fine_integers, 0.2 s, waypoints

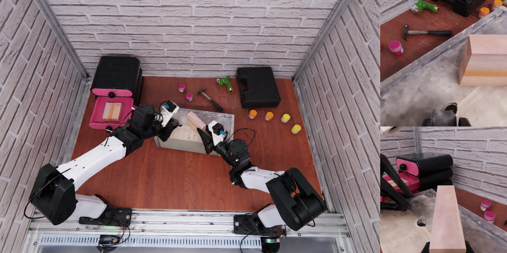R 324 -59 184, 70 71 -1, 71 -70 -1, 20. L 345 56 183, 59 -57 -57, -69 -72 0, 22. Camera -94 -28 961, 48 2 -88, 6 -100 1
32404,-5927,18370,-17712,-7330,-17429,2049,34467,5597,18297,23295,-9380,12164,2208

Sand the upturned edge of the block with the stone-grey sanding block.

32404,-5928,18001,-17997,-7408,-17192,538,34574,3925,23502,23255,-9451,12151,560
